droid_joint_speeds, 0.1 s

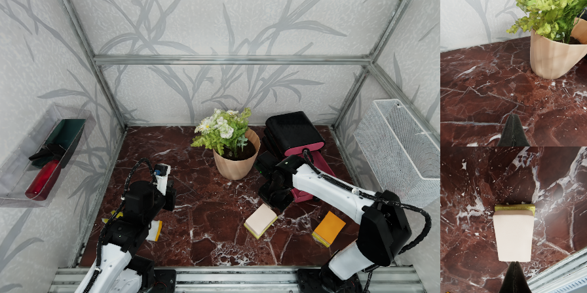R joints 38 91 70 -67 -1 85, 224 -126 121, 2 4 -100, -75 -66 -4, 0. L joints -15 36 28 -17 2 0, 264 224 208, 86 -27 -43, -30 -95 1, 0. Camera -131 57 882, 64 0 -77, 0 -100 0

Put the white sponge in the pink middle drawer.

[0.10, 0.09, -0.09, 0.15, 0.00, 0.05, 1.00, 0.00, 0.00, 0.00, 0.00, 0.00, 0.00, 1.00]
